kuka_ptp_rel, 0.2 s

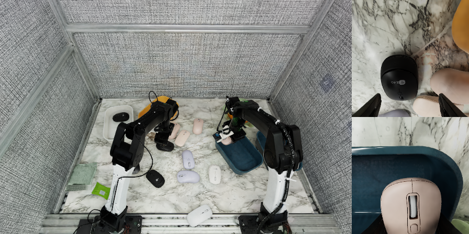R joints 12 118 95 -65 0 -103, 393 -224 73, 4 0 -100, 91 41 4, 58. L joints -25 128 107 -67 0 -99, 392 118 57, 1 -1 -100, 96 -29 1, 77. Camera -130 69 881, 63 -1 -77, 0 -100 1

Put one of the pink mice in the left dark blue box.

R: PTP_REL {A1 -0.07, A2 -0.06, A3 -0.17, A4 0.16, A5 -0.05, A6 0.02}
R: GRIP(35.8)
L: PTP_REL {A1 -0.06, A2 0.14, A3 0.15, A4 -0.22, A5 -0.07, A6 0.01}
L: GRIP(77.3)
